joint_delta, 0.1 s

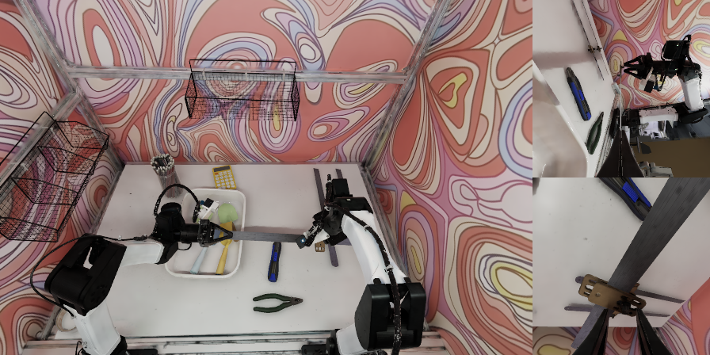R joints 1 88 74 -62 -4 -116, 322 -288 156, 24 7 -97, 86 45 25, 33. L joints -21 109 47 45 69 -61, 320 13 158, -1 -100 -9, -23 -9 97, 1. Camera -77 -74 910, 64 -4 -76, -3 -100 3

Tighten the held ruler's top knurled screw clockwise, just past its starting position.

R499508496513493487499 L500500500500500500499
